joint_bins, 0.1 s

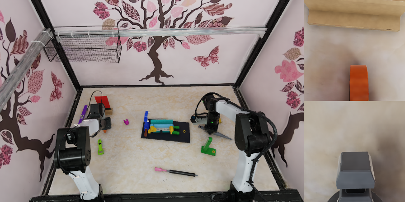R joints 6 117 82 -59 8 -60, 362 -286 26, -3 -14 -99, 92 -40 3, 34. L joints 4 105 57 -11 0 -2, 422 337 26, 52 5 -85, 11 -99 0, 41. Camera -126 64 894, 64 -1 -77, -3 -100 0

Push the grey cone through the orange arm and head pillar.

128 128 128 128 128 128 0 128 128 128 128 128 128 116
